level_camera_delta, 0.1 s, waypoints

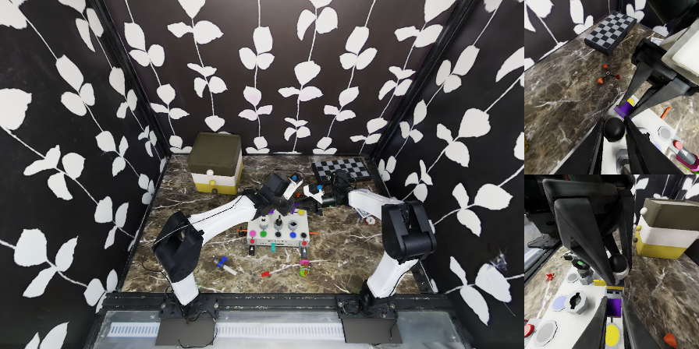R 153 740 452, -95 32 1, -1 -4 100, 18. L 114 711 453, 52 70 48, 67 0 -74, 28. Camera 886, 1 77 63, 100 -1 0

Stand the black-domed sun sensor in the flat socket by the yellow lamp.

R512513499496504498496 L498502500500500499490
